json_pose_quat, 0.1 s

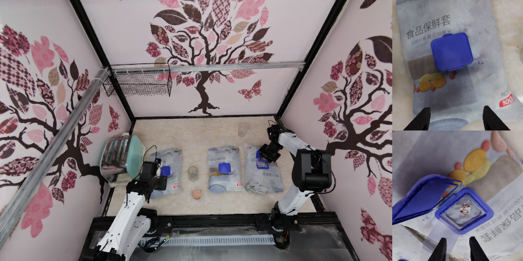R 313 -319 77, 2 8 -100, -75 -66 -7, 27. L 197 276 101, 48 -5 -88, -14 -99 -2, 60. Camera -139 61 914, 64 1 -77, -2 -100 -3
{"right": {"position": [0.313, -0.319, 0.077], "rotation": [0.040, -0.910, 0.412, 0.009], "gripper": 0.027}, "left": {"position": [0.197, 0.276, 0.101], "rotation": [0.007, 0.967, -0.068, 0.247], "gripper": 0.060}}

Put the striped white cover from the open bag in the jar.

{"right": {"position": [0.314, -0.330, 0.063], "rotation": [-0.003, -0.899, 0.438, 0.010]}, "left": {"position": [0.197, 0.271, 0.104], "rotation": [0.018, 0.963, -0.080, 0.257]}}
